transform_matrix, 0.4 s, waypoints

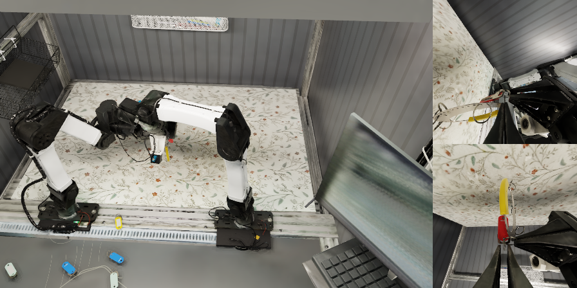R 207 -31 219, 60 -9 -80, 12 99 -2, 12. L 219 -2 200, -12 -99 -1, -43 4 90, 2. Camera -612 -248 1045, 68 4 -73, 6 -100 0
right matrix: -0.792 0.124 0.597 0.207 0.088 0.992 -0.090 -0.031 -0.604 -0.018 -0.797 0.219; gripper: 0.012
left matrix: 0.893 -0.435 -0.117 0.219 -0.111 0.039 -0.993 -0.002 0.436 0.900 -0.013 0.200; gripper: 0.002

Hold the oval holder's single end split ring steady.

right matrix: -0.791 0.130 0.598 0.207 0.094 0.991 -0.092 -0.031 -0.605 -0.017 -0.796 0.219; gripper: 0.000
left matrix: 0.898 -0.426 -0.112 0.219 -0.108 0.034 -0.994 -0.004 0.427 0.904 -0.016 0.200; gripper: 0.000
